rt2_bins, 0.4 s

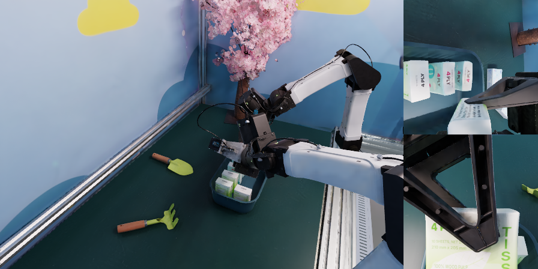R 311 -6 158, 0 91 -42, 100 -1 -3, 44. L 315 32 182, 45 -66 -60, 0 -68 74, 35. Camera 157 611 651, 38 -74 -56, -89 -46 0

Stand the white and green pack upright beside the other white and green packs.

0 128 128 128 128 128 128 135 128 128 128 128 128 129 212
